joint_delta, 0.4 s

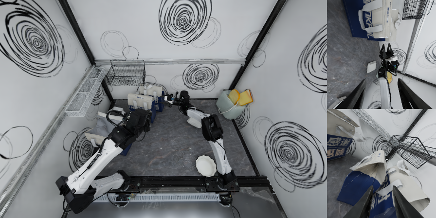R joints 23 140 111 30 -54 -34, 534 76 233, 21 98 0, 80 -17 57, 41. L joints -39 62 71 -40 -19 -102, 295 142 337, 83 -25 -50, 48 -13 86, 63. Camera -121 60 900, 64 0 -77, -1 -100 0

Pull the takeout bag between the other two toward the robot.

R507502513484505498499 L497501489502491499499
